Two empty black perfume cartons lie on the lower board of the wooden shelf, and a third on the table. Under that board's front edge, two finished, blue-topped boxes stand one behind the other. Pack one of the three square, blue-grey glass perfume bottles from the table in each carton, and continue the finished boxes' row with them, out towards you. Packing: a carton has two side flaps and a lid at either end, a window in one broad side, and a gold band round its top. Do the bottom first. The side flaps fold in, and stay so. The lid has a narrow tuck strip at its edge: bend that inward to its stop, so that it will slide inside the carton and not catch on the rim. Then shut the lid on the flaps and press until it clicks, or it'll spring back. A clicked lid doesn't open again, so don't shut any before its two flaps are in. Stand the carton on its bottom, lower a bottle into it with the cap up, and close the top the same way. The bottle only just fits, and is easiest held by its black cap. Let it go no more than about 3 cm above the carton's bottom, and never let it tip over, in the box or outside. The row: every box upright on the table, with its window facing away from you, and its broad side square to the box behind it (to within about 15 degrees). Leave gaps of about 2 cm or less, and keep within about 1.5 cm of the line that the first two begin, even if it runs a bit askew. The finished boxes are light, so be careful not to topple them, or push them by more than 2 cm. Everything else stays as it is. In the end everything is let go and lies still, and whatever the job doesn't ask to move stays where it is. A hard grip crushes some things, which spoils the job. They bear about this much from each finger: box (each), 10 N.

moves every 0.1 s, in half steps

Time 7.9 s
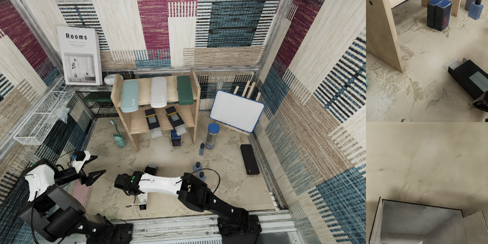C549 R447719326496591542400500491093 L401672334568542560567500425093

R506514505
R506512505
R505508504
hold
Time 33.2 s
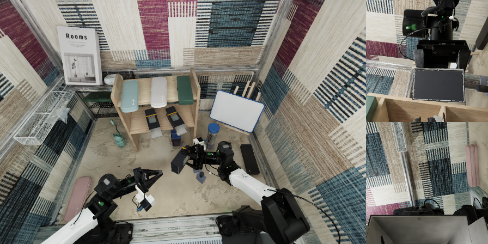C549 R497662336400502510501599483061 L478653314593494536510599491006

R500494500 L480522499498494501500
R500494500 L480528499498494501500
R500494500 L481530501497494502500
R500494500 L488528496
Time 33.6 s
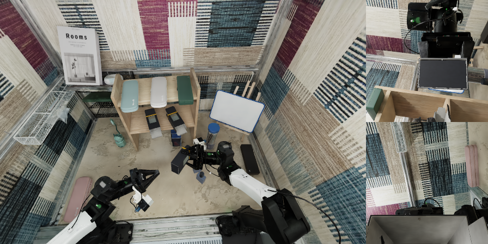C549 R497662336401502510501599483061 L474653315591492540511599494006

R500494500 L492522496
R498494501 L498526497494500502500
R498494501 L498526497494500502500
R498496501 L499526496494500502500
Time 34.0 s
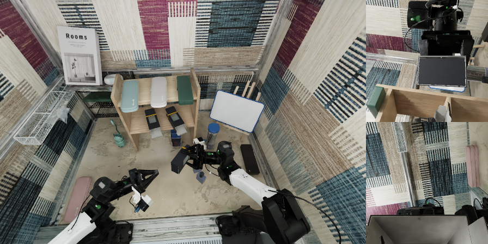C549 R497661336401502510500599483061 L474654315591492540511599494006

L499524496494500502500
L499518496
L501508497
L500504500
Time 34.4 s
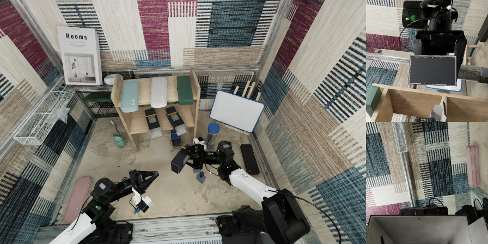C549 R497661336401502510500599484061 L474656314591493540511599493006

L500504500
hold
hold
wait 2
L460528491473494504500
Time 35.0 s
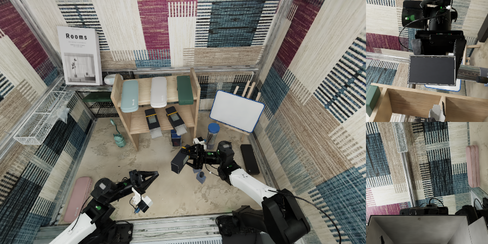C549 R497661336401502510500599484061 L473656314591494541511599490006

L422552481447490507500
R479524495530496491500 L408556486423480504500
R457546491561494480500 L425556486406482497500
R440562483587488472500 L447558493390482488500
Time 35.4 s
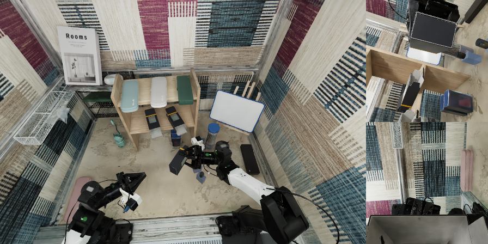C549 R494663336400505508505600500061 L458661315583507555516592464006

R434568478602484469500 L448550495389476479500
R439570481609480469500 L446542496390470471500
R440572483612476469500 L447536497393466464500
R442572482613470471500 L447538500395464456500
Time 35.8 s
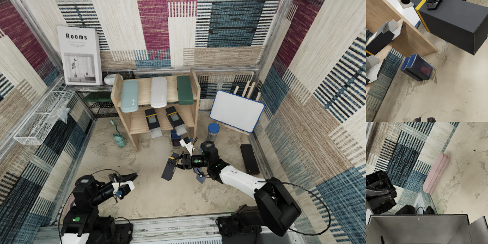C549 R483672333401516502515585551061 L447667318571528564539560430006

R443572476613466471500 L448534499398460451500
R444572475613460474500 L446526503408458447500
R445570477611456475500 L448516506417456446500
R445570480612454479500 L472504502445472458500
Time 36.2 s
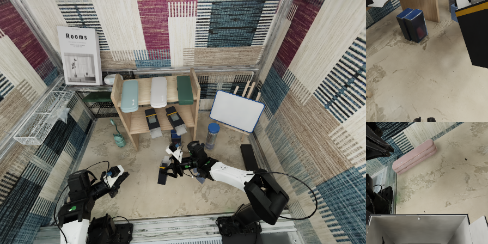C549 R473680330404529494507542590061 L435673322560544567569514429006

R446570479610452483500 L495494493471490472500
R462574480583462487500 L514484488491504484500
R477576484556474490500 L513478491500506490500
R495582489530486491500 L513476494504506492500
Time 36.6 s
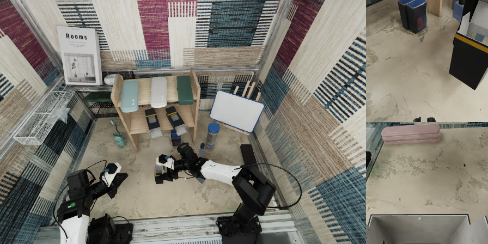C549 R466688329408537491491503600061 L435675321561546565573501431006

R500582490515492494500 L512476497505508494500
R504576485505494497500 L511478498507506495500
R505570482499496496500 L506484498503504498500
R503556483 L503494501
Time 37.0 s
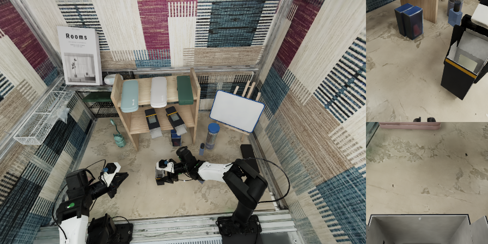C549 R466698329408539491489498599061 L436672321563543564571500430006

R504548485
R505544482496496498500
R506544481494496495500
R506536481494498495500
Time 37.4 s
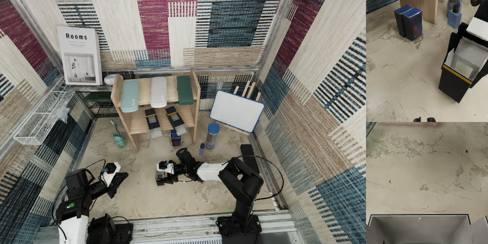C549 R466701330408539491489497599061 L436672321563543564571501430006

R508530480492498496500
R508528480492498496500
R510528479492498496500
R510528479491498494500
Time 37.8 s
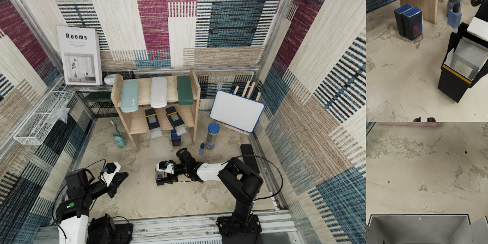C549 R466701330408538491489496599061 L436672321563543564571500430006

R510530479491498494500
R506524481491498494500
R504516488495498496500
R501504494
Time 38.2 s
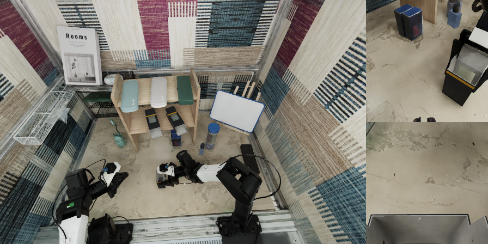C549 R466705327409540490488499599061 L436672321563543564571500430006

hold
hold
R501500497497500499532
R501500497497498499532
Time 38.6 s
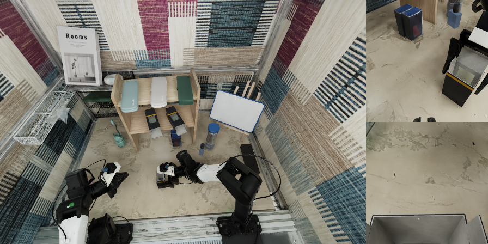C549 R466705327409540490488499599083 L436672321563543564571500430006

R501500497497498499518
hold
hold
hold
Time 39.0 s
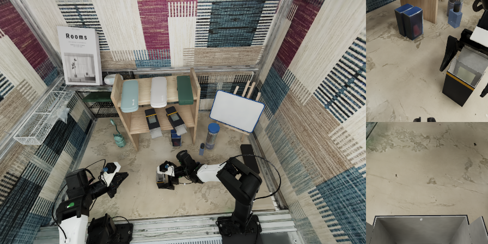C549 R466705327409540489487500599092 L436672321563543564571500430006

R518490498498500497500
R535478498494498495500
R547460502498500497500
R553442507
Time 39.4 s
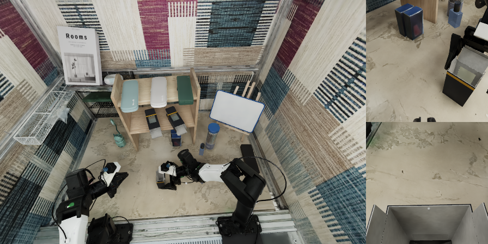C549 R470702326410542487487503599092 L436672321563543564571500430006

R564442512506508501500
R572450513504512499500
R604464506500526493500 L539488507484498509500
R628470502497538492500 L578478515467494515500
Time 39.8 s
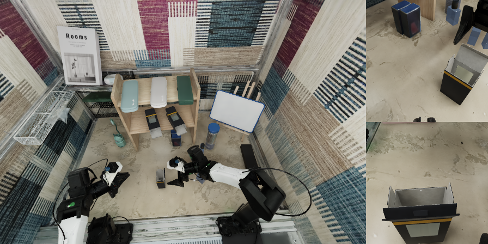C549 R482694328409541495495502600092 L441672320565548559567499426006

R644474498494548492500 L616466517455496516500
R646476501493552490500 L614466531451480514500
R643478504492554491500 L606502539449470518500
R642484502487556492500 L607530533453470523500
